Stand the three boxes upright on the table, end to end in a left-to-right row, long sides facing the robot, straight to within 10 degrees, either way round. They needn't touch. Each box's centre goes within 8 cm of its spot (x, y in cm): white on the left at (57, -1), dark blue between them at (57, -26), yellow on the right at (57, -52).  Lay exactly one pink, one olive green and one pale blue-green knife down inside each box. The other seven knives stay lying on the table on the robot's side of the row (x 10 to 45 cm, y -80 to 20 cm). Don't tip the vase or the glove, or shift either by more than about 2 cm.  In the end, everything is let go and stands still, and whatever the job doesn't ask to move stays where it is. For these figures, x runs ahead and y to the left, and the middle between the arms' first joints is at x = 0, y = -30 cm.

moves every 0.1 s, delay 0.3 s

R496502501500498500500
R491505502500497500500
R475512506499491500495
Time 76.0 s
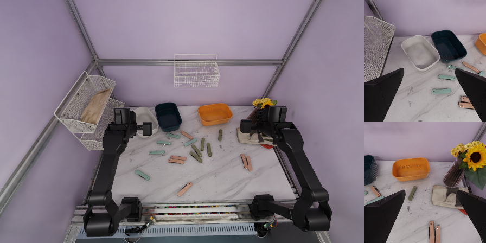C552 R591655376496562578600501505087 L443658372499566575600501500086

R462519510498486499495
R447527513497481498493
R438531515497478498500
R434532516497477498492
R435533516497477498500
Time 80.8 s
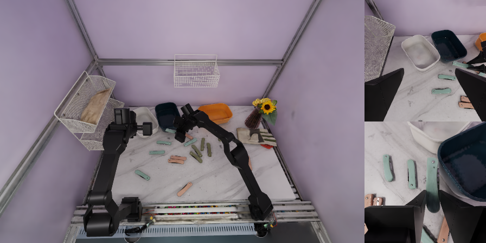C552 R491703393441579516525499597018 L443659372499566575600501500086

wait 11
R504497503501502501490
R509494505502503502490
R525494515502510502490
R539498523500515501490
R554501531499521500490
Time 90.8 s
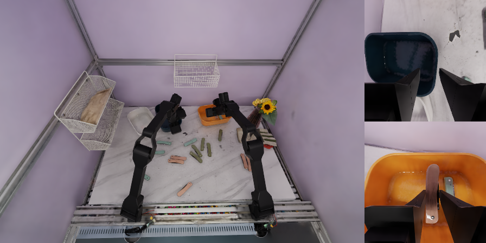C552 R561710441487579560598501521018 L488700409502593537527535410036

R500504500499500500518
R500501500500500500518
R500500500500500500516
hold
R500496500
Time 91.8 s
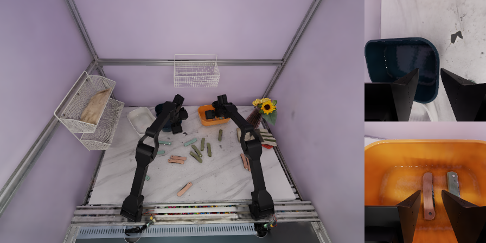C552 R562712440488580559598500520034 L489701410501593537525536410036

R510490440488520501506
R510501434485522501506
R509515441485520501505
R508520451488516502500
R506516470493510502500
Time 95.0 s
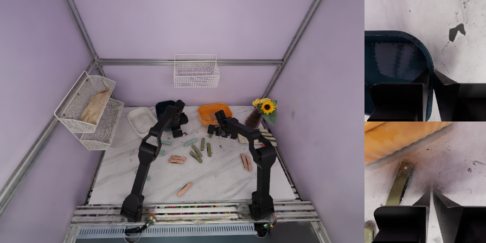C552 R568723402509593537597500474000 L489714409499595530525529408002

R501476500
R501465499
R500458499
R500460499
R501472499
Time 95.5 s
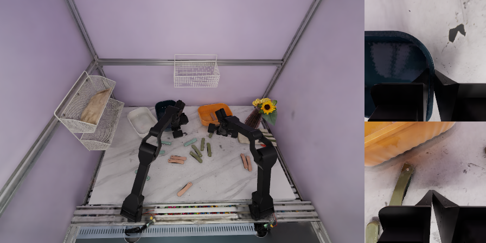C552 R568715402509593537597500474000 L489715409499595530526529408002

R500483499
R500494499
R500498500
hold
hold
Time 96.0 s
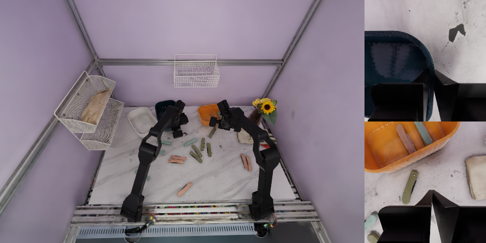C552 R568703402509593537597500474000 L489715409499595530526529408002

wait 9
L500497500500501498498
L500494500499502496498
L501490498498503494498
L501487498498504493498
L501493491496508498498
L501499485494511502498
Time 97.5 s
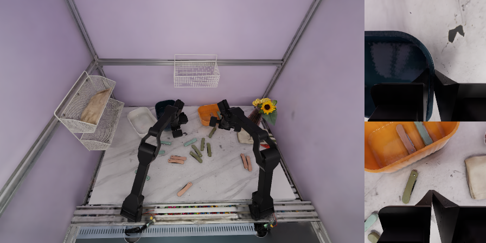C552 R568702402509593537597500474000 L489713409503596529525527407002

L500503478493518507498
L498503475492523509498
L494501477494528509498
L491498481497529507498
L488499487500530506498
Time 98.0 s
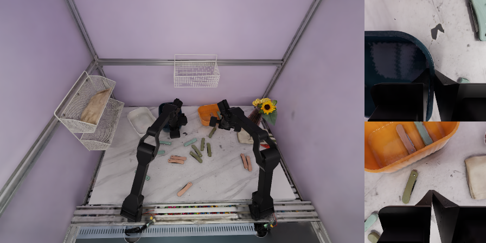C552 R568702402509593537597500474000 L489711403506598519506518402002

L486498491502530506498
L486498495503530506498
L485499499503530505498
L484498504504530505498
L484498507505530505498
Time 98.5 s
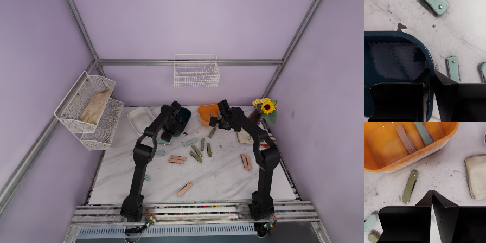C552 R568702402509593537597500474000 L484710395503599513450513414002

L486498511505530504498
L487498513504530504498
R497500500499502501514 L488497516505530503498
R493500501498504502507 L490498518505531503498
R483502503495509505520 L492498519505528502498
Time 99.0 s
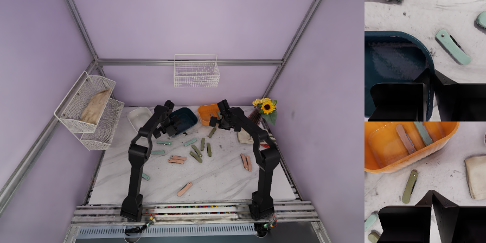C552 R568702402509593537597500474000 L476710398504598517416513447002

R475505505493514508509 L494499519505525501498
R470510505491516509529 L496503514503518501498
R469513505491516510513 L497508509502512500498
R479513504493512507513 L499511504501505500498
R488509502496507504500 L499513502
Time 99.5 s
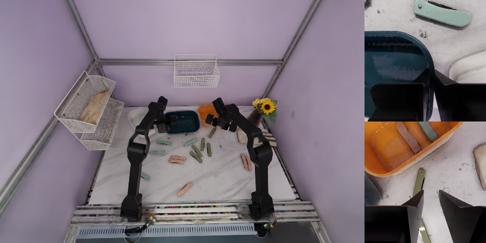C552 R558704403506596527590506458029 L471709407512597521401513497002

R496504501498502501500 L500510500
L500506500
L500506499499500500518
L500506498498500500518
L500505498498500501515
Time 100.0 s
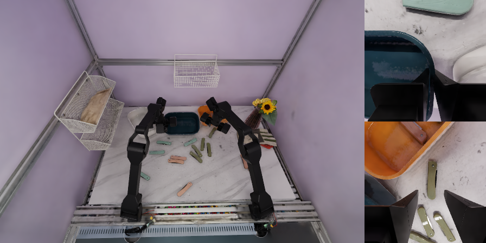C552 R553708404504598520584508447043 L471713409514597522401514501002

hold
L499495500500497499500
L498490499500494498500
L494478497500484497500
L491468496499476496500
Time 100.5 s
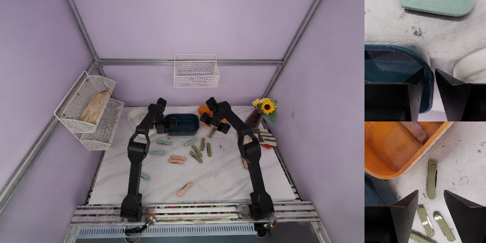C552 R553708404504598520584508447042 L471714408513597521401513500018

L488471495497468494505
L487478495495463493505
L485490494493461492506
L485497494492461492500
L485501495492462491505
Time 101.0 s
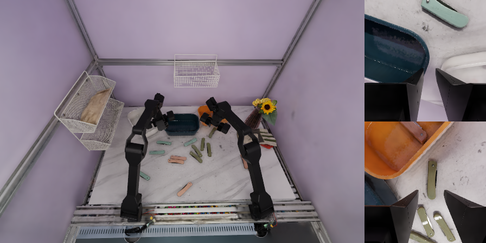C552 R553708404504598520584508447042 L467702407510597523412520457023

L486501495493462491500
L486501495494462490505
L487501494494462489500
L487500495495462487500
L486500495497462487500
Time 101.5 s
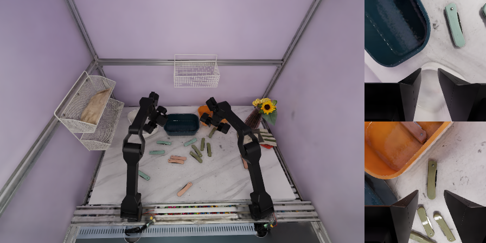C552 R553708404504598520584508447042 L460701404509598519462521410027

L487500496498462486505
L487500496499463486505
L489501496500467487505
L489501497501471488500
L493501498501482492500
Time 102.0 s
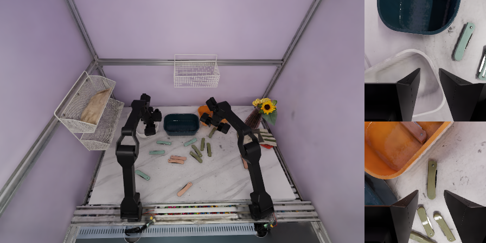C552 R553708404504598520584508447042 L454701402516596522523518405032

L496499499500490495500
L499500499500496498500
hold
hold
hold
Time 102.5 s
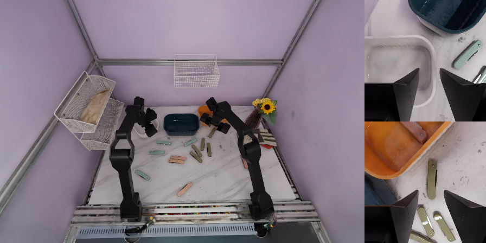C552 R553708404504598520584508447042 L450701400519593530558514420033

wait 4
R500502500 L499502500
R501503500 L498504499
R500511499498501499500 L499510499
R501516500497501499500 L500515500
R500523500496500498500 L501521501
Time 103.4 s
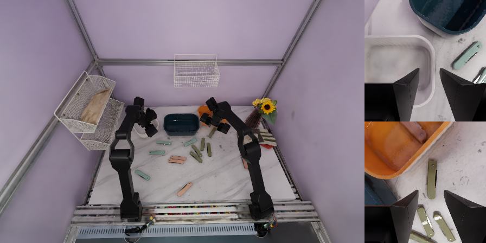C552 R553708404504598520584507447042 L450701400519593531559514420033

R500526501496500498500 L500525501
R499525500495499498500 L500524500
R500521500496500499500 L500520501
R500512501 L501512500
R500507500 L500506500
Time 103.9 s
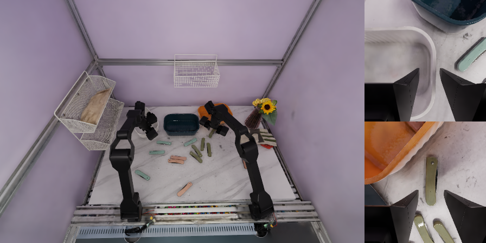C552 R553719404507599513584502446042 L450711400519593531559514420033

R500502500499500500460 L500503500499500500466
R500501499499499500460 L500501500499500499466
R500501500500499500474 L500501500500500500480
R500502500500500500483
R500497500501501500483
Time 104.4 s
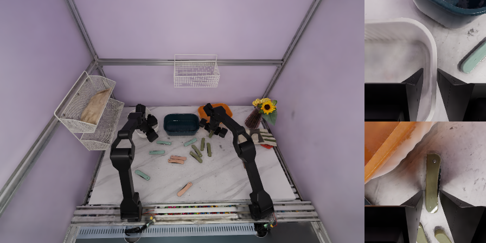C552 R553723404507599510584500446019 L450714400520593530559513420003

R500492500502500501483
R500477500505500502490
R500464500507500502490
R500458500509500503490
R501458501509500503490
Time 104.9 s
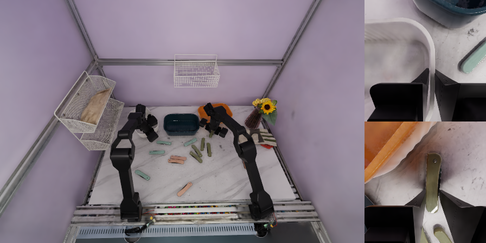C552 R553719404506599513584502446019 L450714400519593530559514420003

R500472500506500502490
R500483500503500501490
R500495499
R500498500
hold
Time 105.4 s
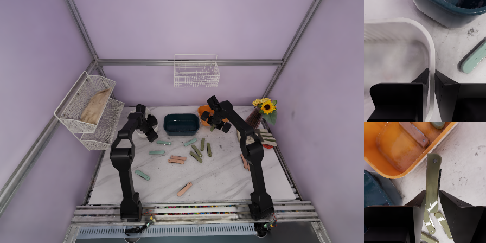C552 R553703405502597525584512447019 L450714400519593530559514420003

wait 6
R496495501502498500490
R492490502504496499490
R480484506508488497490
R469480508512480495490
R455486511514472493490
R449493514515468491490
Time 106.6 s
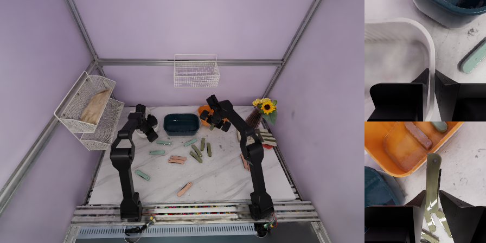C552 R549699405502595530587513453019 L450714400519593530559514420003

R446499515516466492490
R446501515516466493490
R453511512513470495490
R460519510509474496490
R475529507503484497490
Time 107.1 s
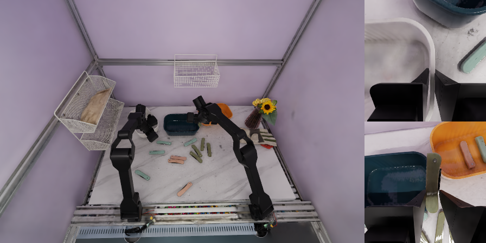C552 R524697412489585552599507510019 L450714400519593530559514420003

R486534505499491497490
R495531502497497497490
R499529501496499497490
R500517501497500498490
R500508501
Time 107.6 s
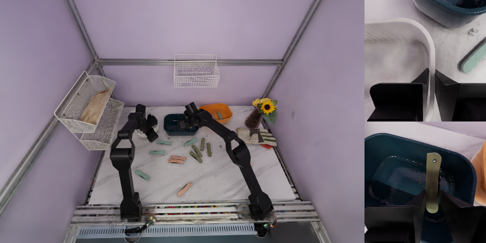C552 R513711414480584551593501536019 L450714400519593530559514420003

R499502500500500500517 L500498500
R500501500500500500517 L500495500
R500500500500500500516 L500492500500499500498
L501492500500498499498
R501494500500500501500 L506494503500492499498
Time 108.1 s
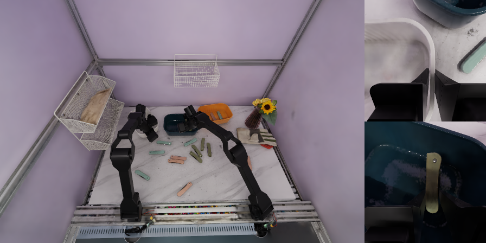C552 R513716414481585549593500536037 L450714400519593530559514420003

R501490500501500502500 L511498506500487500498
R507475501502506505500 L516499510500479499498
R513464501502512508500 L517499513500473499498
R526465505500523511500 L517499517500470499498
R535473506496531513500 L515499519499470499498
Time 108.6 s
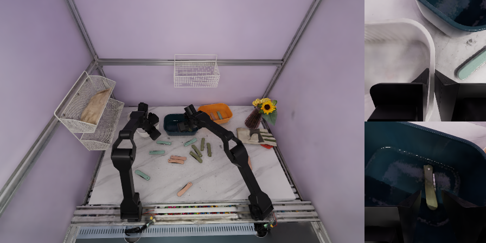C552 R513712414480584550594502535034 L454712402515593533571513431003

R542487507493536514500 L512497521500470499498
R543495507492537515500 L510498521500470498498
R543500507492537515500 L506499519500472499498
R543501507493537515500 L502498518500475499498
R543500507495536515500 L500500512499483499498
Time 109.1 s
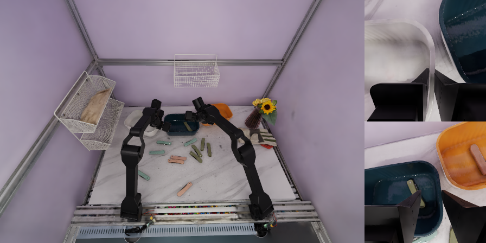C552 R530700418491584553596522482034 L461711412496593536596513477002

R544500507496536516500 L500500508500489499498
R544500507497535516500 L500504504500495497498
R543500507498534516500 L501508502500499494498
R538501507499530514500 L501507500500500494498
R533501506500526512500 L500505500500500496498
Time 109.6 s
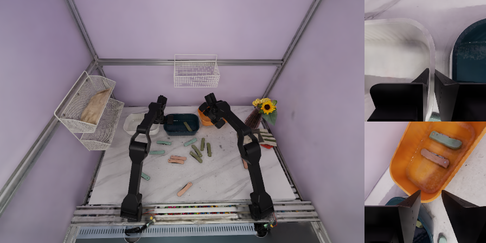C552 R552700422501588548557539428034 L461712418487593533599512504002

R521500503500516508500 L501501501501500498517
R512500501499509505500 L501502500500500499517
R504500500500503502500 L501502499499500500515
hold
L500495500501500500500
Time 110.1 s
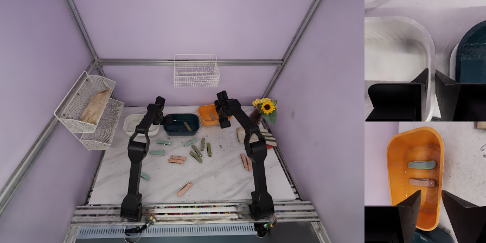C552 R566700424505589546519544413034 L462714418494594534600505504023

L500490501
L501478498503501499500
L501467495504501499500
L507472481503505499500
L513482467502508500500
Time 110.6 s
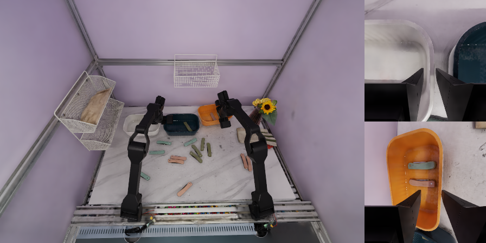C552 R566700424504589546518545412034 L461711418494594535600505504020

L521494449500512500500
L526501437499515500500
L529503430499517499507
L530504429499517499507
L530503428500517499508
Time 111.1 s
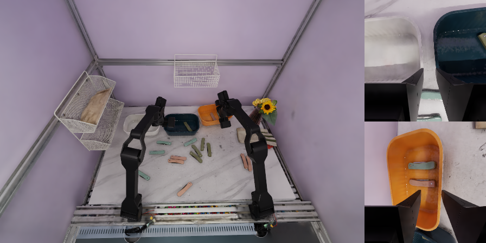C552 R566700424505589546518545412034 L469702399500593538599504489020

L529502428499517500500
L529502428499518500505
L530502428499517500500
L529502428499517500506
L529501428499517499500
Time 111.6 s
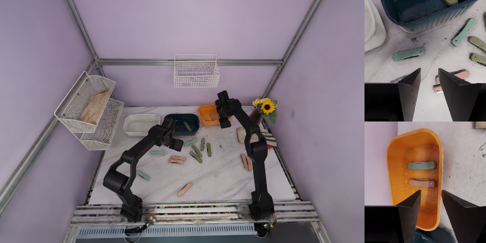C552 R566700424505589546518545412034 L483702367512593536593503462029

L528503427499517500506
L528504428499516500500
L524512436499515500506
L521518445499513500500
L513516465499508500500
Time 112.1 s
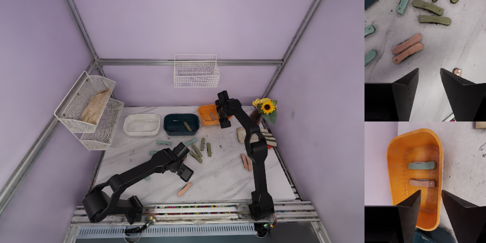C552 R566700424505588546518545412034 L499703331523593529577501436036

L508510481500504500500
L502505494
L501501498
hold
hold
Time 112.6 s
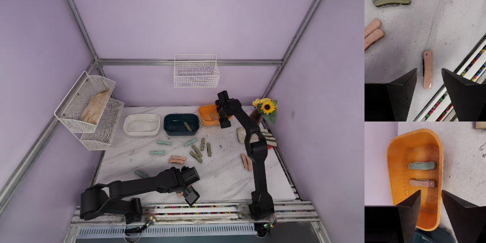C552 R566700424505588546518545412034 L506709311527593524565501424040

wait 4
R499502500498499502500 L499502501
R499504500497497504500 L498503502
R500510500497497505500 L499510502
R500515500497498503500 L500516501
R501521501496499501500 L500522501
R501524501496500499500 L501525500
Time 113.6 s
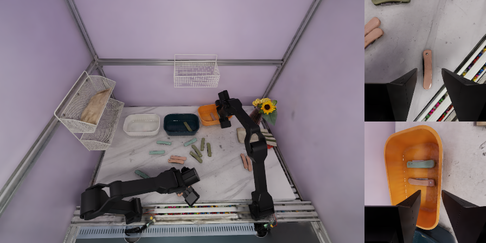C552 R566701424499590544518543412034 L506710312527593525566501425040

R500522501497500499500 L501524500
R500519500497500500500 L501519500
R500511501 L500512500
R500506501 L500507500
R501501501500500500466 L500503500500500500460
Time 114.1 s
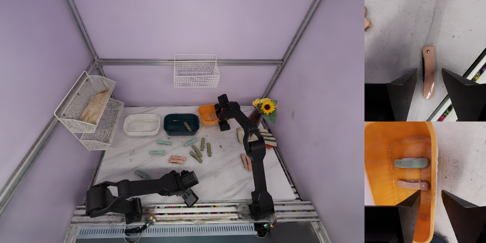C552 R566712424499592538519538409034 L506721312527593525566501425040

R500500500500500499466 L500501500500500500460
R500499501500500500481 L500501499500500500474
L500501499500500500482
L499497500500500500482
L499492500500500500482
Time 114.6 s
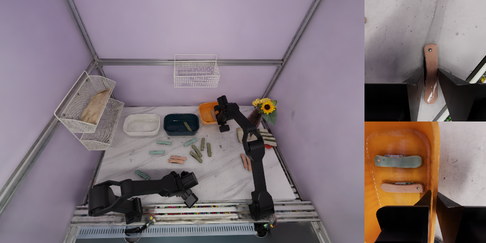C552 R566714424499593537519536409002 L506723312527593525566501425019

L500477500
L500465500
L501458500
L500458500
L500471499
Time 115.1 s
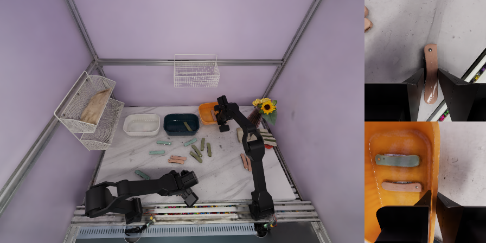C552 R566714424499593537519536409002 L505717312527593525566501425019

L500483500
L501493500
L500497500
hold
hold
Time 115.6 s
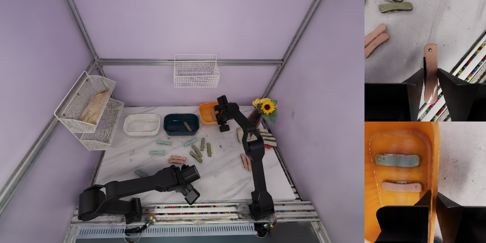C552 R566714424499593537518536409002 L506703312527593525566501425019

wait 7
R500498499 L497495505
R500496499 L494490510500498500490
R500493499 L483490527500493500490
R500495498 L474493541500490500490
R500497488495502499499 L464497556500487501490
R499499479491504499499 L461499563500486500490
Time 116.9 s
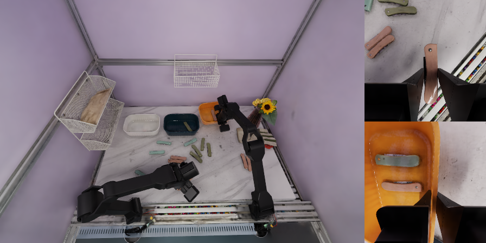C552 R566713424499593537519536409002 L504700316526593526568501427019

R499499466486508498499 L458499567500485500490
R500501456483510498499 L458499567501485500490
R499499455487510499499 L458500567500484500490
R498502458491509499499 L458499566500484500490
R499503473496506499499 L458499567500484500490
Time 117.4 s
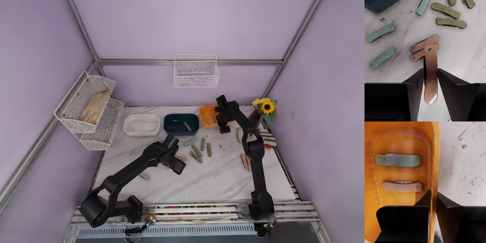C552 R566712414503597523513523403002 L485699344519593531584501445019

R500503485499504499499 L458498566500485500490
R499505494 L458499566500485500490
R500507498 L458499566500484500490
R499507500 L458500567500484500490
R500506500 L458501567500484500490
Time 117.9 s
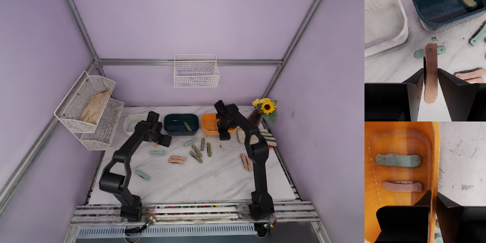C552 R566712399508599512501512401002 L461699381510593535596501473019

R500503500500500500519 L461510560500486500490
R500504499499500500519 L467519553500487500490
R500502499499500500516 L478530536500491500490
R500501500 L486536523500495500490
R500496500 L494537510
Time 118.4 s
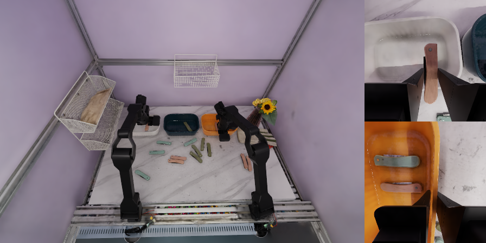C552 R566714399508599513501513401024 L442703412501593537600500498019

R500491499 L498533503
R501478498500498500500 L501521500
R502468497 L500512501
R507472490499489498500 L501505500500500500516
R513482483499482496500 L500504500500500500516
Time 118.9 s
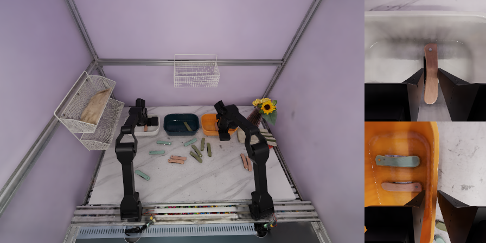C552 R566710399507599512502512401019 L438718417498593537600501503019

R520494474499471493507 L499501499500500500515
R526500468499465491507
R529503465500460490507 L500496499
R529503464501460490500 L500493499
R528502465503460490507 L500480490500496500500
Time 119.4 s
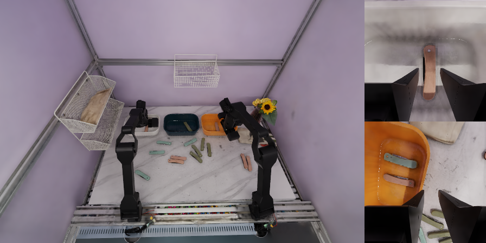C552 R573701389510599514539509408027 L438720417498593537600501503033

R528503464504459490500 L501470482500494499500
R528504464505459491507 L502462462499487499500
R528505465505459493500 L502461448499482499500
R525512469505464494505 L503470435499478500500
R521518473505469495500 L503480430499476499500
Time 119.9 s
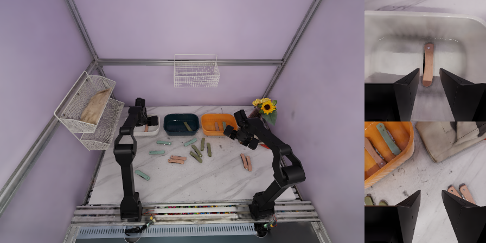C552 R587702373510596526587504450035 L438710412497593537600500508033

R513516482504480498500 L503493427499475499505
R508512490502489499500 L503500427499474499505
R502504497501496500500 L503505427499475500505
L503505427499475500500
L503512427499475499500
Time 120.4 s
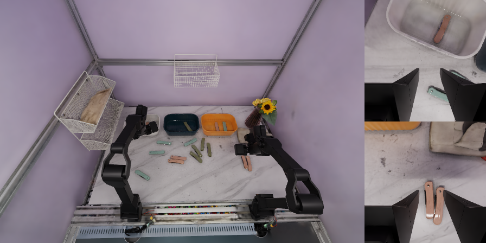C552 R597707360500593536600500500040 L441697380483593532589501546036

L503518429499475499500
L502523439499478500500
L502525447499482500500
L502519466499489500500
L501511481500493500500
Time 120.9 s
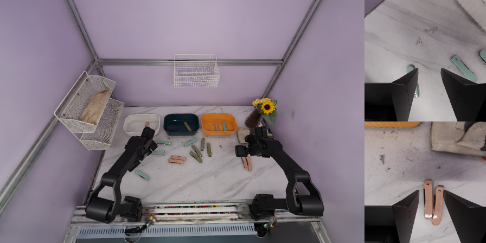C552 R597708360499593537600500502040 L443703341469593520558502582037

L500504493
L499502497
hold
hold
hold
